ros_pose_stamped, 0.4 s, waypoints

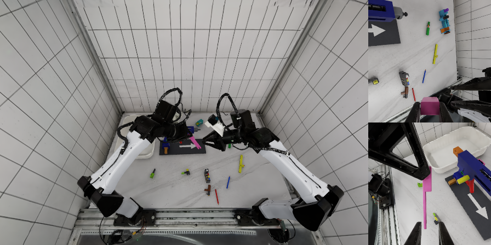R 254 -37 326, 18 83 -52, 91 -35 -24, 18. L 271 39 342, 29 -65 -70, -9 -75 66, 17. Camera -120 61 893, 65 0 -76, 0 -100 0
right_pose: {position: {x: 0.2545, y: -0.0367, z: 0.3258}, orientation: {x: -0.749, y: -0.447, z: -0.334, w: 0.358}}
right_gripper: {position: 0.0180}
left_pose: {position: {x: 0.2711, y: 0.0388, z: 0.3417}, orientation: {x: 0.923, y: 0.012, z: 0.152, w: 0.355}}
left_gripper: {position: 0.0170}

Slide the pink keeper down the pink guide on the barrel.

right_pose: {position: {x: 0.2466, y: -0.0390, z: 0.3288}, orientation: {x: -0.744, y: -0.452, z: -0.330, w: 0.366}}
right_gripper: {position: 0.0187}
left_pose: {position: {x: 0.2710, y: 0.0386, z: 0.3418}, orientation: {x: 0.923, y: 0.012, z: 0.152, w: 0.355}}
left_gripper: {position: 0.0000}
